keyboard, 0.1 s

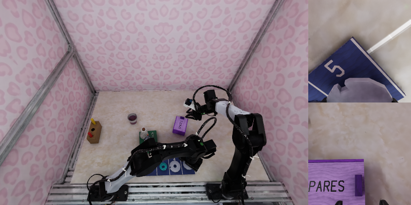R 214 778 544, -67 71 22, 31 1 95, 37. L 188 846 252, 2 100 0, 78 -1 -63, 61. Camera 884, -1 77 64, 100 1 0

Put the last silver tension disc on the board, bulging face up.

R> x1 L> f1 x5
